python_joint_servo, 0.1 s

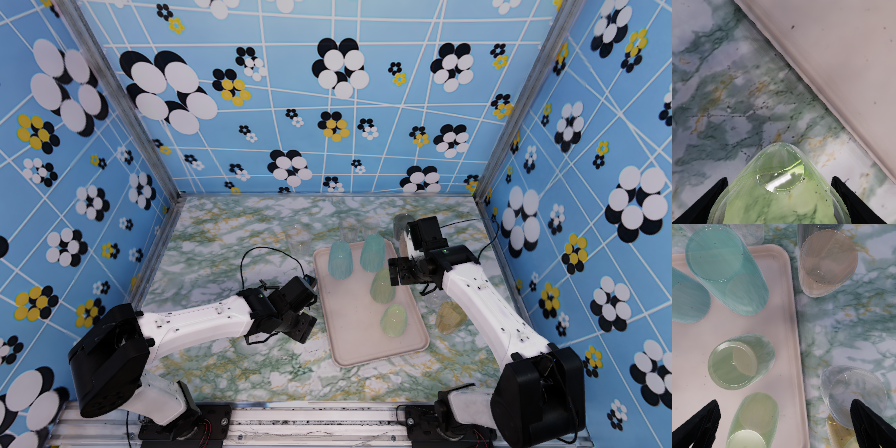R joints 14 77 61 -47 4 6, 317 -239 158, 45 4 -89, 11 -99 1, 91. L joints -52 88 52 -32 -9 -21, 223 58 63, 33 -19 -93, -49 -87 0, 72. Camera -112 -50 876, 63 1 -77, 0 -100 -1
right.servo_j([0.241, 1.341, 1.071, -0.829, 0.072, 0.103])
right.gripper.move(0.091)
left.servo_j([-0.913, 1.541, 0.899, -0.551, -0.155, -0.372])
left.gripper.move(0.072)

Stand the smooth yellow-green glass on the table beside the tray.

right.servo_j([0.169, 1.492, 1.229, -0.836, 0.027, 0.053])
left.servo_j([-0.912, 1.541, 0.899, -0.551, -0.154, -0.372])
left.gripper.move(0.030)
